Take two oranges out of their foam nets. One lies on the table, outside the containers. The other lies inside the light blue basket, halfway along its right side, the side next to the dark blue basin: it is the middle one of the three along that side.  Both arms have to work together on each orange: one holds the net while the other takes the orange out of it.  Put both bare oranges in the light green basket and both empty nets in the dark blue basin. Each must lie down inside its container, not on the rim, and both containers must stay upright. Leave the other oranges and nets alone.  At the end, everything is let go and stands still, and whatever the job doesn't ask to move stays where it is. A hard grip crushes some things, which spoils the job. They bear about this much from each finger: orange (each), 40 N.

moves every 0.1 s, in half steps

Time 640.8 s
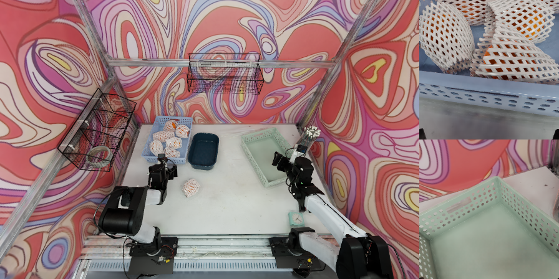C551 R595676374509534593595524482091 L439705378486545588599508512091

R489508496496490497500 L498516487490492488495
R475514491491482494500 L496532475480484476495
R457514482490468490500 L495514471479472460492
R445510476488458488500 L495482473485462447494
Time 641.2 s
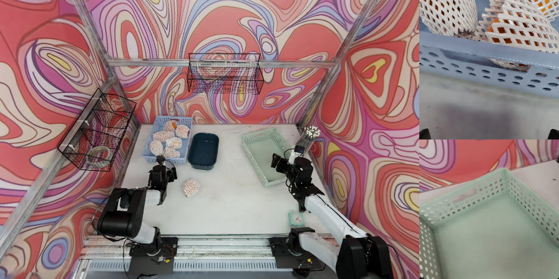C551 R592678373503538592597521488091 L439709374486555583598498518083

R435500468492450486500 L494432491500450435500
R426494462493442484500 L491404503509442428500
R422490461495440485500 L493404515514438423500
R420484459497438485500 L496416524519438420500
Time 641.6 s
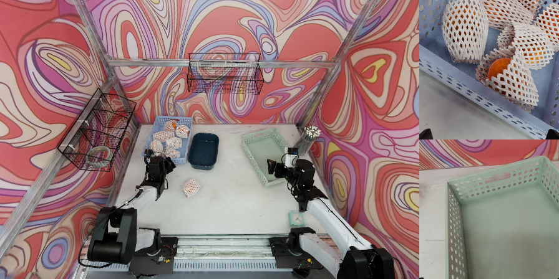C551 R583679367482543589598516512091 L439694376484553583584463540081

R418476461499438486500 L502450535519438420500
R417466463501438486500 L506470544520438420500
R417460463502438486500 L511496551514440421500
R420462461502438486500 L511510553512440421500
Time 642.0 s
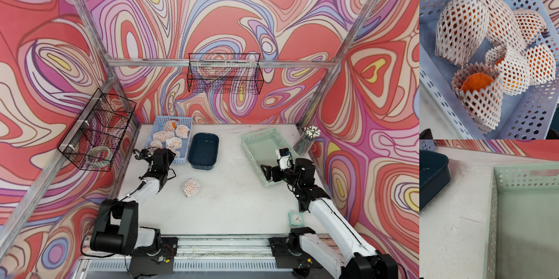C551 R572677362461547580592511538091 L441691383482555582551434555081

R422464459501438486500 L513514553510440421500
R422468458501438486500 L515516552510440423500
R424470460499438486500 L517514552510440423500
R424474458498440487500 L517516554510440425500
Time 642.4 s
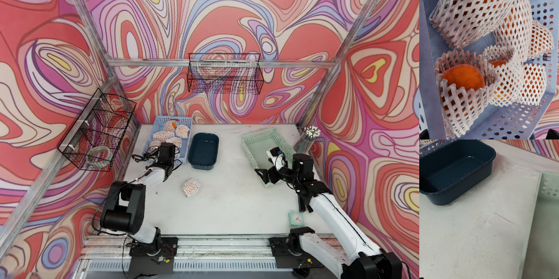C551 R562673358444550566578506562091 L444695392481560578507421562081

R431472465498446489500 L513512551508446434500
R437470468500452490500 L515510552509454441500
R452468483503464494500 L514500547509468459500
R463466493505476497500 L513492543509480475500
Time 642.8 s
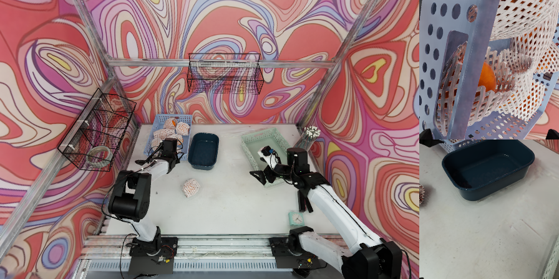C551 R554670355434554553564503577091 L446698398480564575474423559081

R476472496504486501500 L511486530509490485500
R483476495504490501500 L508484522508494491500
R489480494504492503500 L505484517507496495500
R491482496504492503500 L505484517507498497500
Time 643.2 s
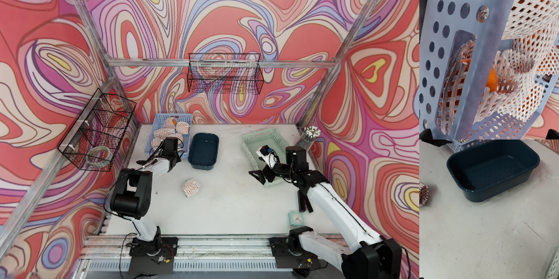C551 R552670355433554551562503578091 L446698399481564574470424558081

R491480496504492503500 L505484517507498497500
R491480496504494503500 L505484517507498497500
R492484499 L505484515507498497500
R494490499 L503484515506500499500
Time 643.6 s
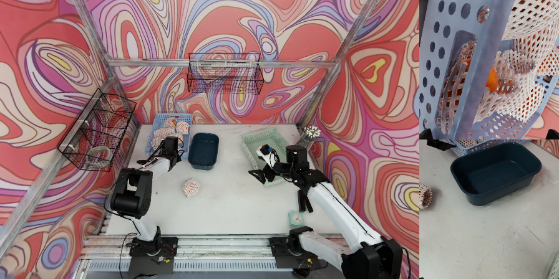C551 R552668355432553551560502580091 L446698399480565574469424558081

R496496497 L504484513508500499500
L504484513509500497500
L504484513509500497500
L504484513509500497500
L504486513509500497500
L504492503504502499500
L503498492500502500500
L504512464487506502500
L505526436473512505500
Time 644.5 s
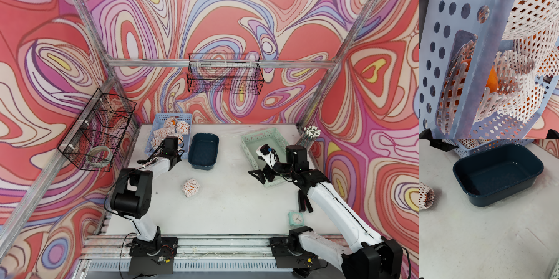C551 R551667354431552550560502580091 L447698399480565573470425558081

L506532399446522508495
L500536368421528512495
L496514367402534515492
L496494375393540517492
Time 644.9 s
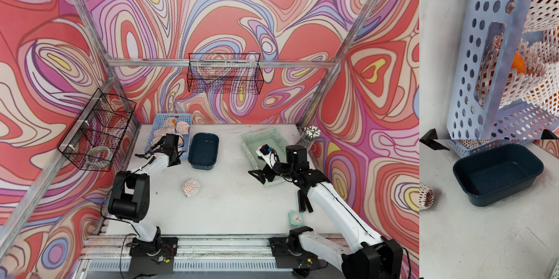C551 R551667354431552550560502580091 L450695392486580559479440577072

L496486398396540516492
L490506407394538515492
L487536425402532513492
L486542441415528509492
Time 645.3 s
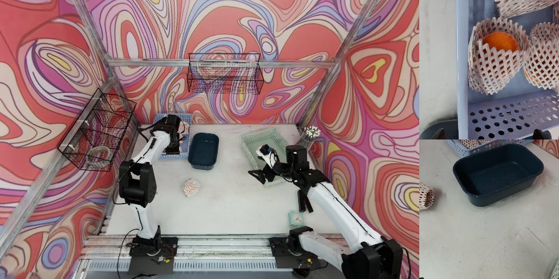C551 R551667354431552550560502580091 L452689395490593534495465594060

L485550461436520505492
L482554476455514504492
L479560472467508504492
L477562467473506503492
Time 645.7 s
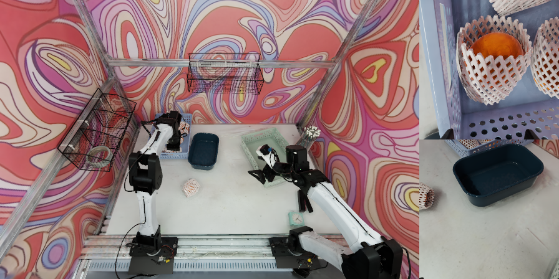C551 R551667354431552550560502580091 L452694400491596525500475597048

L477554457473504503492
L477554447471502505492
L480550442471502505492
L481544438469502505495
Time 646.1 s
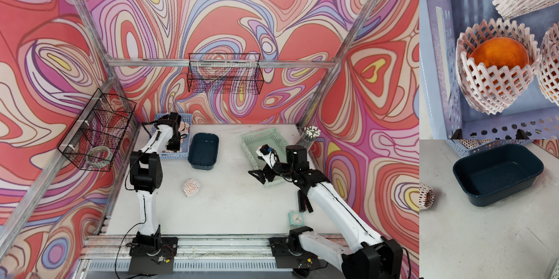C551 R551667354431552550560502580091 L451697401490597523500476597038

L480536440471502505500
L482532444473502503500
L482532444473504503495
L482532444473502503495
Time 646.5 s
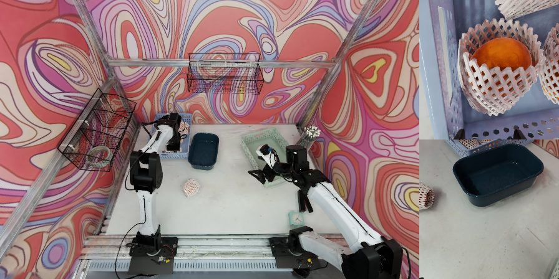C551 R551667354431552550560502580091 L451698400490597523500477597033

L482532444473502505492
L485526450477502504492
L489518457479502502492
L493514460481502503492
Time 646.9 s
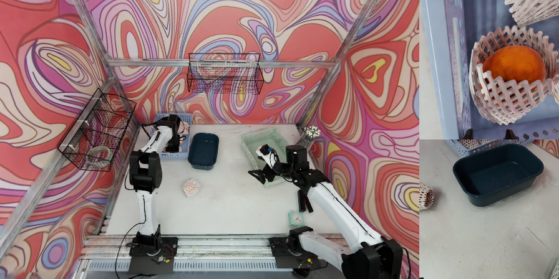C551 R551667354431552550560502580091 L450700398490598519500481598021

L495512462483502503492
L494510466485502503492
L495508471486500501493
L497504473487500502494
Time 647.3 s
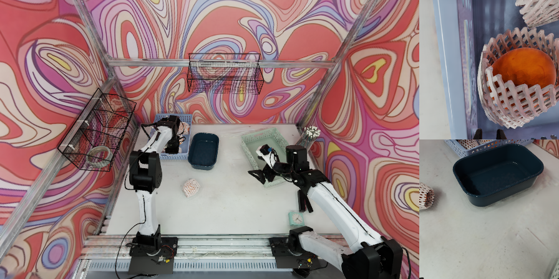C551 R551667354431552550560502580091 L449701396490598515501485599008

L497502481492500501495
L499500492496500501495
hold
L501498506
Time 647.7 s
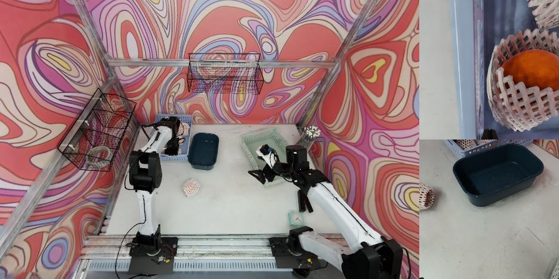C551 R551667354431552550560502580091 L449702393489599511502489599000

L503498507
L503498509
L503498509
L501498508
L501498508
L501498508
L501498506
L501498506
L501498506
L501498506
L501498506
L499498508
L499498506
L499498506
L501498506
L501498506
L501498506
L499498506
L499498506
L501498506
L503498507
L501498506
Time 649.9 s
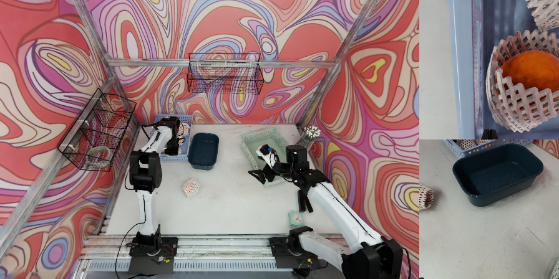C551 R551667355431552550560502580091 L449702393489599511502489599000

L501498504
L501498504
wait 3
L500498498
L499498496
L496500491
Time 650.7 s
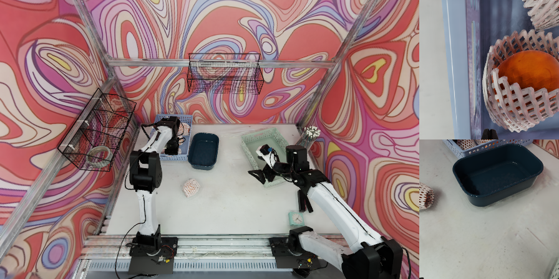C551 R551667355431552550560502580091 L449702394489599512501488599000

L495500485
L494500475
L492494468
L491488462
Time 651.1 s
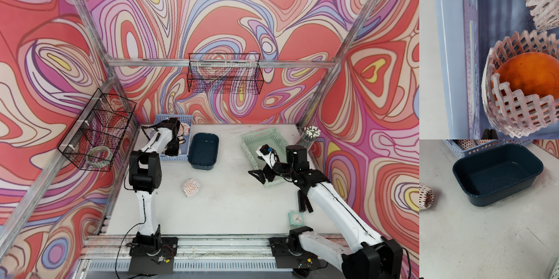C551 R551667355431552550560502580091 L449704394489598514501486599000

L488486455
L488488455
L487490457492500501500
L489492459492500501500
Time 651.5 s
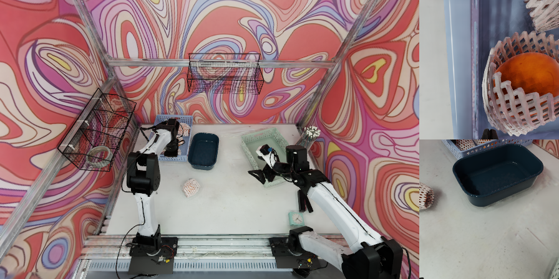C551 R551667355431552550560502580091 L448703393489598516501484599000

L491492462492500501500
L491492462490500500500
L491492462490500500500
L491492462490500500500
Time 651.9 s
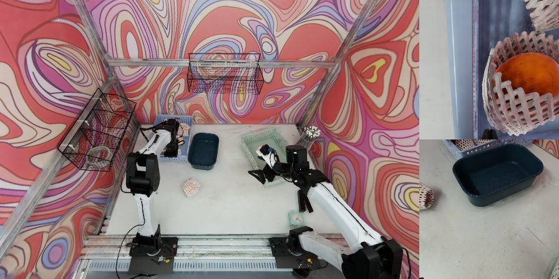C551 R551667355431552550560502580091 L448703392489598517501483599000

L492492464490500500500
L495496471490502500500
L498500479492502501500
L500502488
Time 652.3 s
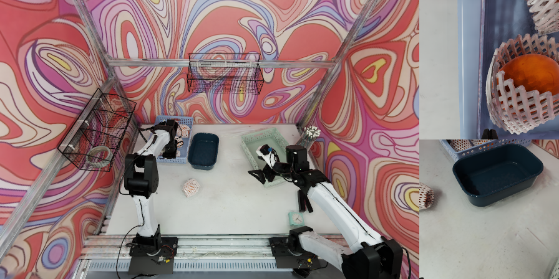C551 R551667355431552550560502580091 L447702389489598514501486599000

L501502492
L501502496
L501502496
L502502498
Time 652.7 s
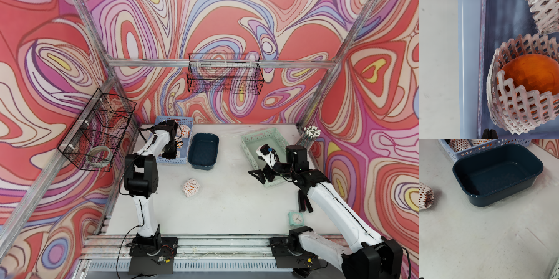C551 R551667355431552550560502580091 L447702388489599513501487599000

hold
L500500488494500499500
L498496475488500500500
L496478477487496502540
L495456485487494502540
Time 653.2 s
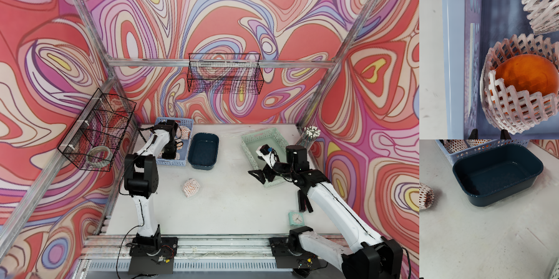C551 R551667355431552550560502580091 L447700386488599509502491600027

L495438517499484504540
L493432552511476506540
L498450603531464510533
L500470632541456511514
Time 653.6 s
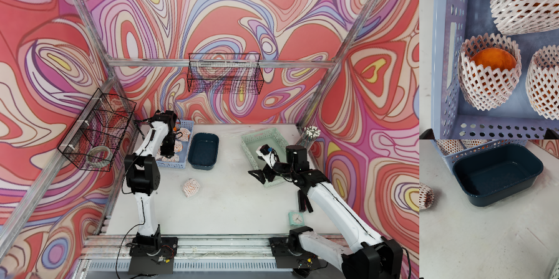C551 R551667355431552550560502580091 L446688391485598510491488599079

L506490637543456512500
L512498634545458510500
L520502613537472507500
L525502600534484504500
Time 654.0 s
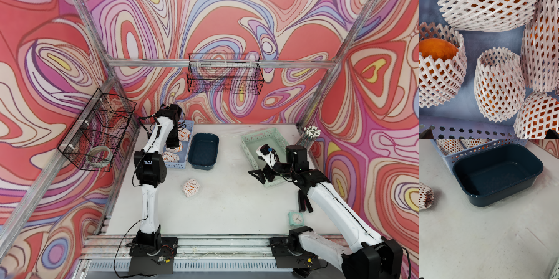C551 R551667355431552550560502580091 L447688404479596519477476594080

L519502577526490503500
L510502557522494502500
L508502546518494501500
L506500544518496501500
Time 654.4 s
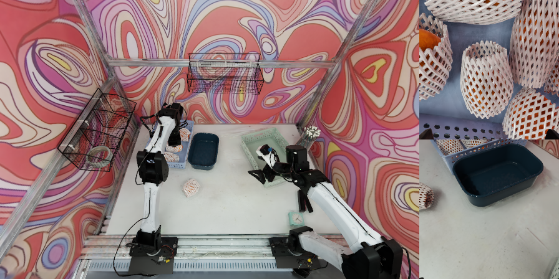C551 R551667355431552550560502580091 L448688408478595522475472593080

L506502544518496501500
L506500544518496501500
L508502544516498501500
L507500538514498499500
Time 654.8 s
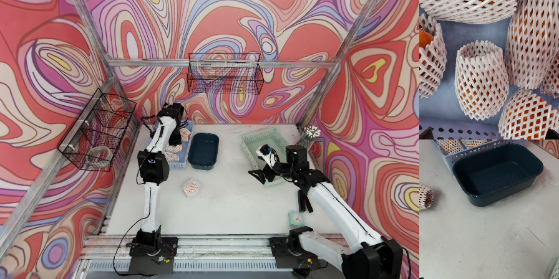C551 R551667355431552550560502580091 L448688409477594523474471592080

L505498527513500498500
L503494517508500499500
L501494506
L500496500
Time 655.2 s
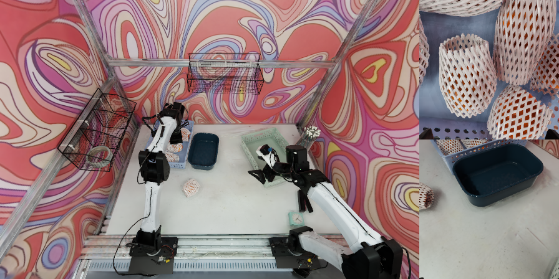C551 R551667355431552550560502580091 L449689413477593528473466590080

L500496498
L501496496
L501496496
L501498496
L501498496
L501498496
L499498496
L498498498
L498496498
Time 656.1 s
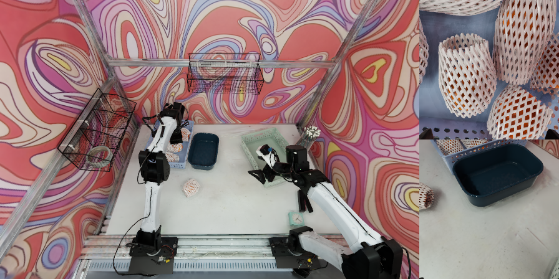C551 R551667355431552550560502580091 L449689413477593528473466590080

L500496498
L500494500
L500494500
L500494500
L501504496499502494500
L504512491496502489500
L495534481486502487500
L488548476480502486500
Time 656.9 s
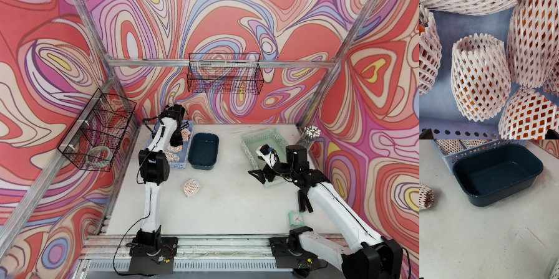C551 R551667355431552550560502580091 L449692411479595524473471592080

L477564482475500489500
L470580488473500493500
L476592500476500496500
L483604505476502496500
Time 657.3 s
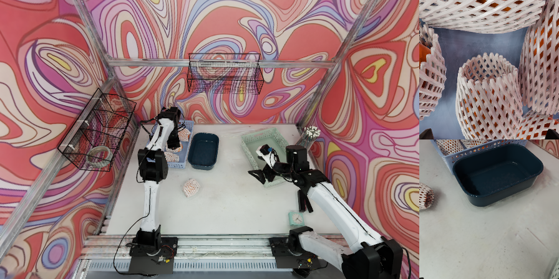C551 R551667355431552550560502580091 L445700410480597516471479593080

L487596506480502496500
L490580510484502497500
L490560508489502496495
L493550505491502496495
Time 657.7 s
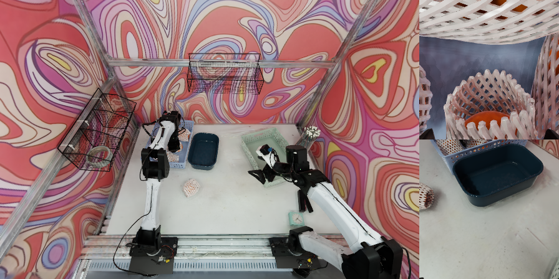C551 R551667355431552550560502580091 L443709412480597511471484594077

L494542497491502496500
L496536499491502496500
L498536498491502496500
L496536497491500496500
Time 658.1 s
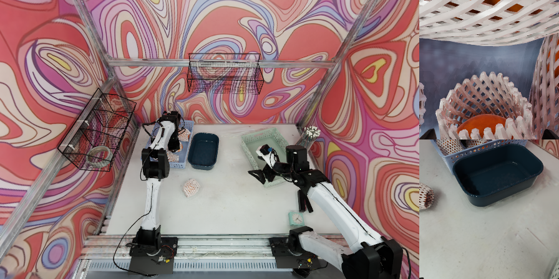C551 R551667355431552550560502580091 L443710412480597511471483594076

L497534491491500496500
L497534491491500496500
L497530493491502496500
L497522493492502499500
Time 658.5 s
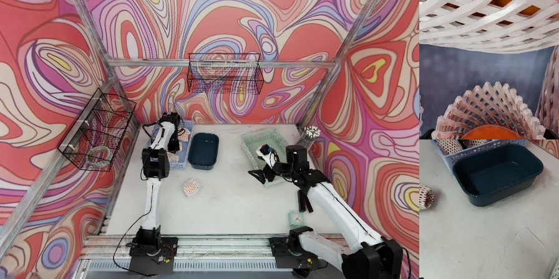C551 R551667355431552550560502580091 L443712412481598509470486594075

L501510496496502499495
L501504492496500499495
L501502492498500500489
L501502494498500500489
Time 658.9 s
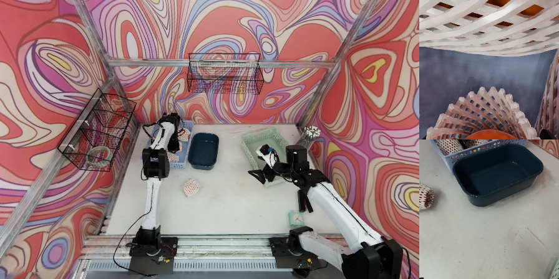C551 R551667355431552550560502580091 L443714412482598508471487595071

L501502494498500500489
L501502494498500500489
L501502494498500500495
L501502494498500500495
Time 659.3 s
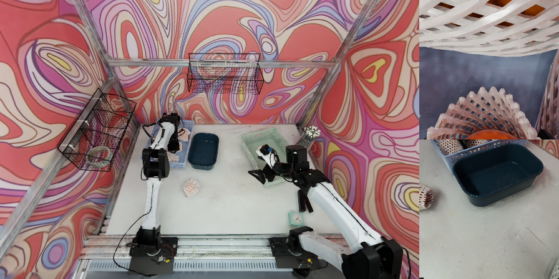C551 R551667355431552550560502580091 L443714412482598508471487595069

L501500494498500500495
L501502494498500500505
L501502494
L501500494
L501500494
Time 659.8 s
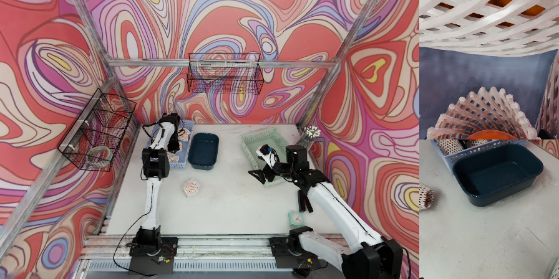C551 R551667355431552550560502580091 L443714412482598508471487595069

L501502494
L501500494
L501500494
L512480510506504491500
L524458527515508482500
L527448541530510471500
L528438558545510463500
L523432543548508462500
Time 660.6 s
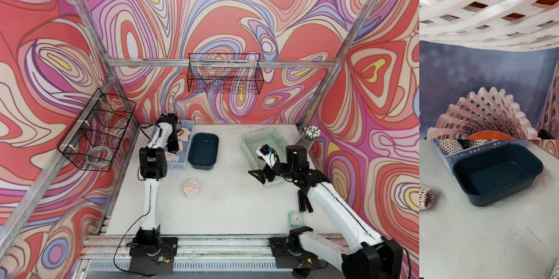C551 R551667355431552550560502580091 L444714412494599512472486595069

L523426531547506464500
L519426509533502473500
L514426490517500483500
R502500502500502498500 L523404486513502482500
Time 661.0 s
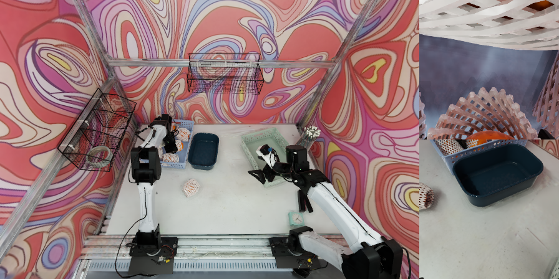C551 R551667355431552550560502580091 L445710410505598520470482594069

R506502503 L529382483512504480500
R503502509501504494500 L552352473513514472500
R498502514501506492500 L567328465516524468500
R477498524501504486500 L599328459517542462500
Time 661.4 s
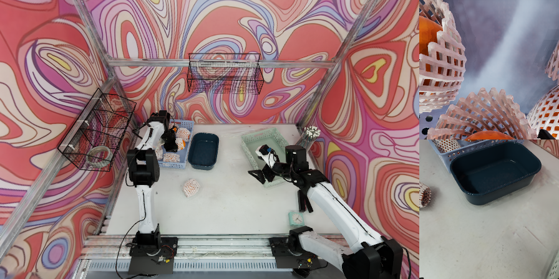C551 R551668355433553551561501580091 L450700405516597518472487595069

R459494533499500482500 L624338455518556457500
R435488543500496478500 L651366442517568450500
R425488543498492475500 L667392431514576446500
R415488544499490473500 L672410423510576443500
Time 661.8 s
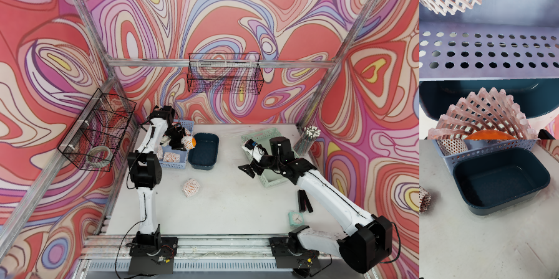C551 R538665361435560547554493584091 L471685395543590508502490600069

R411486545499488471500 L670418425513572441500
R415486542498488475500 L654428434512562445500
R420486538500488478500 L641442442511556449500
R435486533501492486500 L605460458509540463500
